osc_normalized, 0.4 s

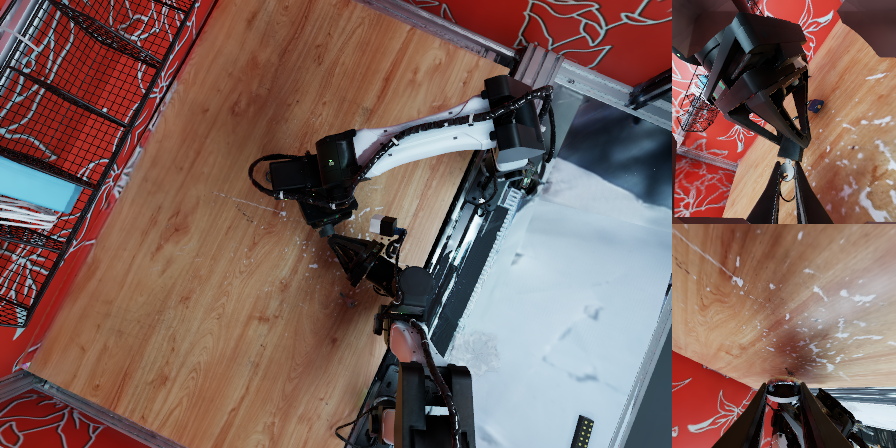R 296 -8 97, -11 42 -90, -70 -68 -23, 32. L 261 14 94, 98 -17 -12, -20 -57 -80, 15. Camera 251 39 872, 3 -7 -100, -90 -43 0

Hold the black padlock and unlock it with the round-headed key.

[0.000, 0.000, -0.004, 0.000, -0.005, 0.003, 1.00, 0.003, -0.004, -0.004, -0.016, 0.024, -0.010, 1.00]
